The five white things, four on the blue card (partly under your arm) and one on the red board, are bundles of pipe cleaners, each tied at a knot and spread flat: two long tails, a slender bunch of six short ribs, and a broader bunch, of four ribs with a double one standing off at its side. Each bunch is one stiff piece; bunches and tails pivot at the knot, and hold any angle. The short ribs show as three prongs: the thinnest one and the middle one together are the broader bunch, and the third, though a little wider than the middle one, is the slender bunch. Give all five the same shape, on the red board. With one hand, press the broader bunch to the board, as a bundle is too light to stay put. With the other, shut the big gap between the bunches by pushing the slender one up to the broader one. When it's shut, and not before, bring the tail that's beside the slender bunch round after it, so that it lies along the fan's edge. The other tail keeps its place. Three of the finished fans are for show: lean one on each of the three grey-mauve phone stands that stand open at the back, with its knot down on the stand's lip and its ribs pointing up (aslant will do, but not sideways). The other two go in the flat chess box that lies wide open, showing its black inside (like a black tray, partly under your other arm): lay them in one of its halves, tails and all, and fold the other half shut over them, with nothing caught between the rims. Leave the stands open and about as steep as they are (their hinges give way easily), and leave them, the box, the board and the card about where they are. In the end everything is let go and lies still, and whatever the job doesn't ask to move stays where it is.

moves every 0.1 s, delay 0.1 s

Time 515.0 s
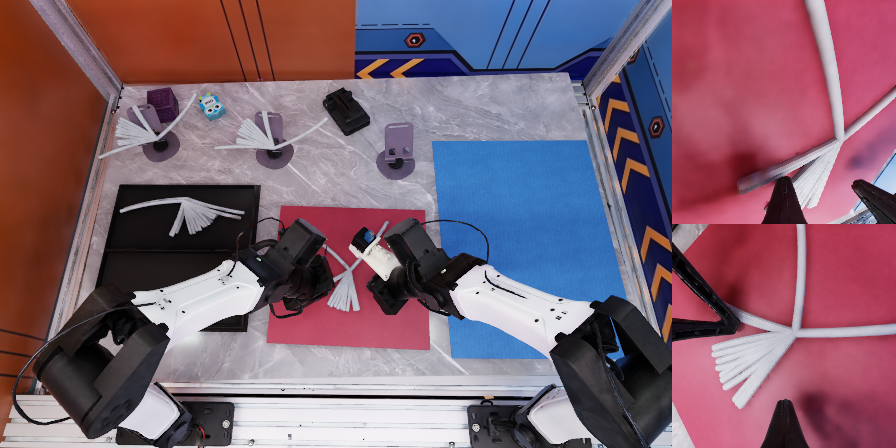C566 R512710309450585516564524573000 L492714308543589513583455534000

R489482528500496501500 L496504499499499503500
R485491522498496500500 L496504499
R483493521498496501500 L496504499
R481492522499496502500 L496504499
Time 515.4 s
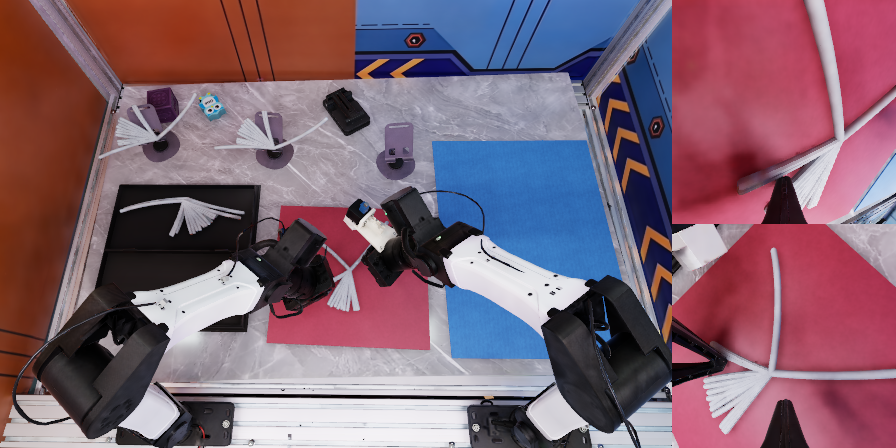C566 R509706319449584517564523573000 L492714308543589513583455534000

R480491523500497502500 L496504499
R480493522500497502500 L496504499
R481495520500497502500 L496504499
R487502512500497502500 L496504499499499503500
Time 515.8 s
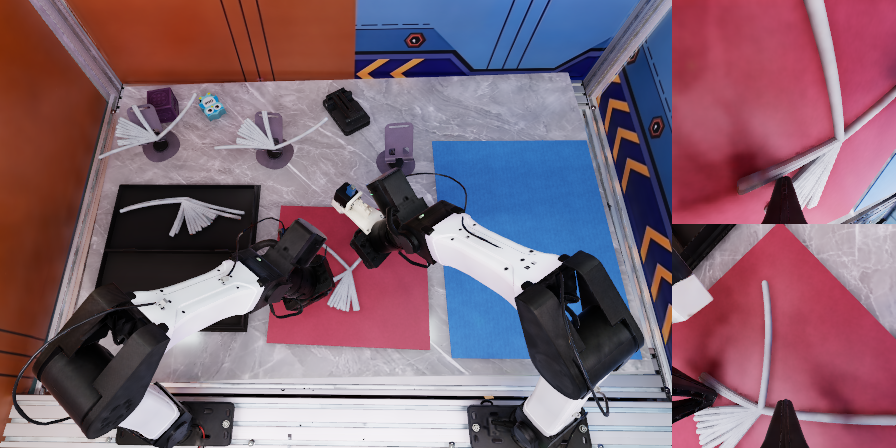C566 R504706328449584517563524574000 L492714308543589513583455534000

R492507504500497502500 L496504499499499503500
R495510500500497502500 L496504499
R494509500501497502500 L496504499
R495508499501498502500 L496504499
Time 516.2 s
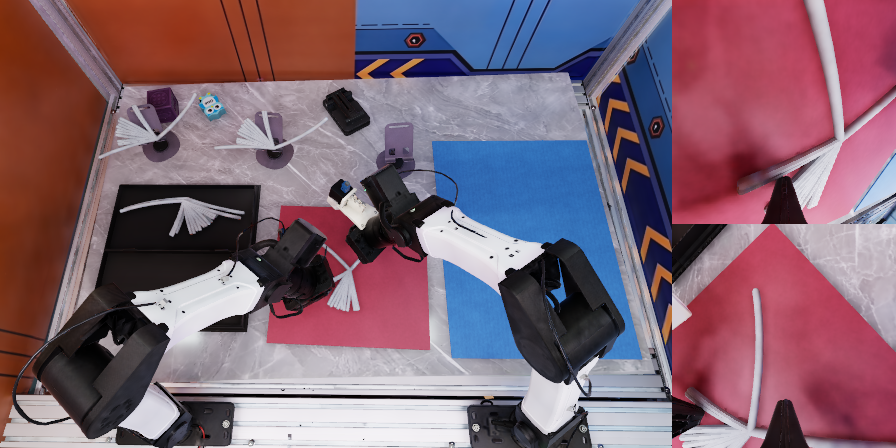C566 R502709330449585516563524574000 L492714308543589513583455534000

R496507499501498502500 L496504499
R496506500501498502500 L496504499
R496506501501498502500 L496504499499499503500
R496506500501498502500 L496504499499499503500
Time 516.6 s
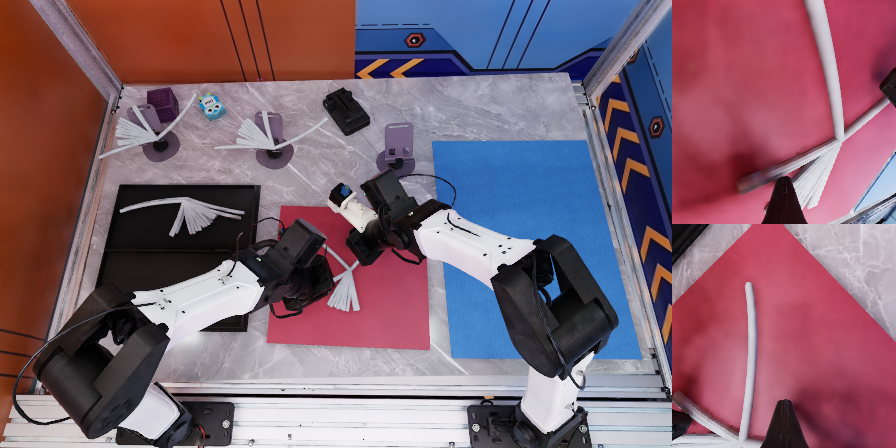C566 R502713330449585516563524574000 L492714308543589513583455534000

R497505499501498502500 L496504499
R497504499501498502500 L496504499499499503500
R496502499501498502500 L496504499499499503500
R496500500 L496504499499499503500
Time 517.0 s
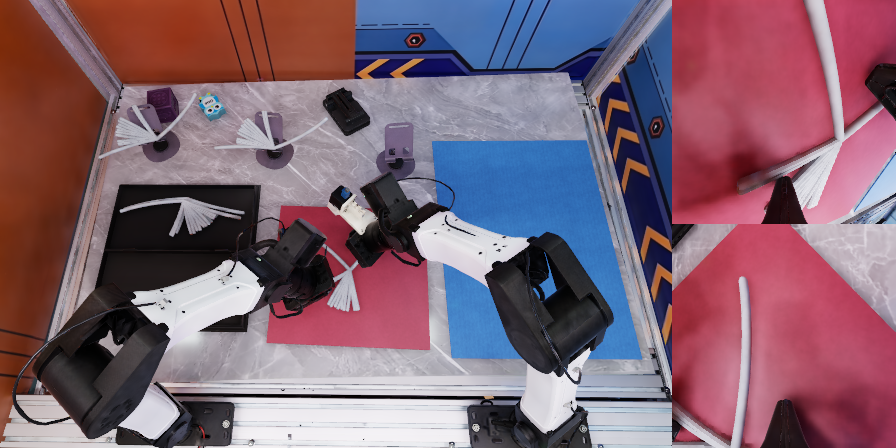C566 R502715330449585516563524574000 L492714308543589513583455534000

R497500499 L496504499
R498500498 L496504499499499503500
R498500498 L496504499499499503500
R498500498 L496504499499499503500
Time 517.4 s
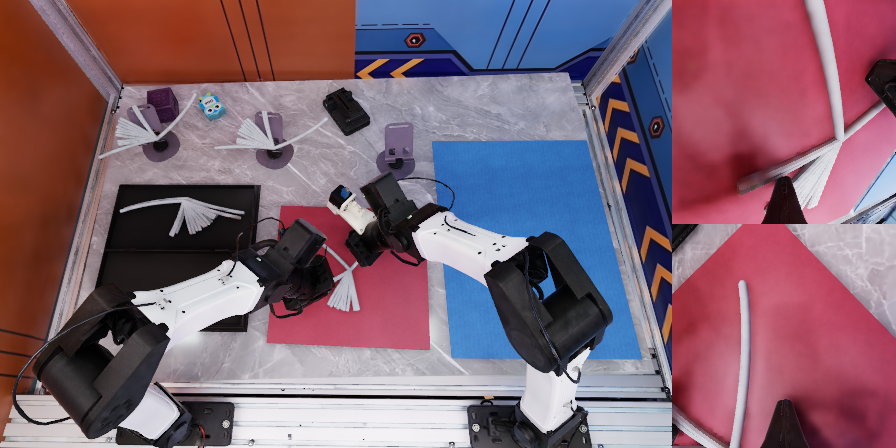C566 R502715331449584517563524574000 L492714308543589513583455534000

R499500498 L496504499499499503500
R499500498 L496504499499499503500
R499500498 L496504499499499503500
R499500498 L496504499499499503500
L496504499
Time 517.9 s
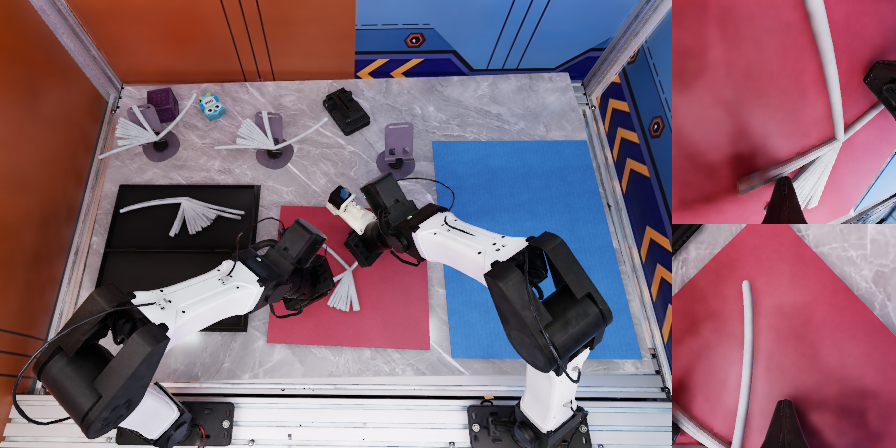C566 R502715330448584516562524575000 L492714308543589513583455534000

L496504499499499503500
R503498496 L496504499499499503500
R505497492 L496504499499499503500
R510497490 L496504499499499503500
